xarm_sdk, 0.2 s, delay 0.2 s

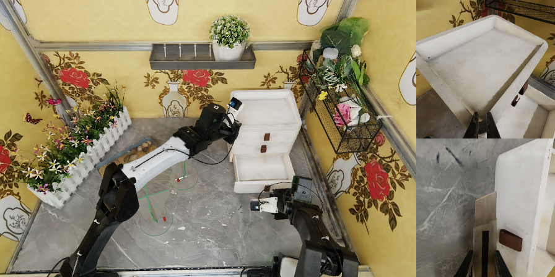R 262 -318 58, 56 22 -79, 81 2 58, 25. L 469 -197 251, 62 -67 -39, -73 -68 0, 8. Camera -138 -71 894, 64 -2 -76, -2 -100 1
right.set_servo_cartesian([261.8, -318.4, 58.0, 143.8, -9.9, 98.3])
right.set_gripper_position(228)
left.set_servo_cartesian([469.1, -197.4, 251.0, 179.7, -66.8, -46.8])
left.set_gripper_position(76)

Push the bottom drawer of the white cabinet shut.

right.set_servo_cartesian([268.4, -318.5, 48.4, 140.3, -9.4, 99.9])
right.set_gripper_position(0)
left.set_servo_cartesian([466.7, -191.6, 221.8, 180.0, -61.9, -46.9])
left.set_gripper_position(82)
